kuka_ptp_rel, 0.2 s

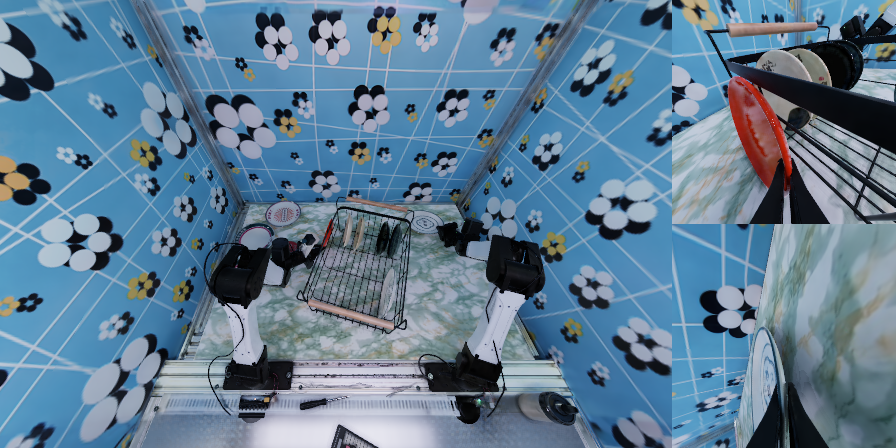R joints -17 129 73 23 -24 62, 559 -406 31, 85 15 -51, -45 -31 -84, 6. L joints -7 118 42 59 48 19, 421 130 76, 55 -81 -21, -84 -54 -9, 6. Camera -47 67 798, 64 1 -77, 1 -100 0

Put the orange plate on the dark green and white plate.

R: PTP_REL {A1 0.23, A2 -0.29, A3 0.22, A4 -1.50, A5 0.69, A6 0.05}
R: GRIP(23.2)
L: PTP_REL {A1 0.52, A2 -0.41, A3 0.07, A4 -0.77, A5 0.83, A6 0.09}
L: GRIP(0.0)
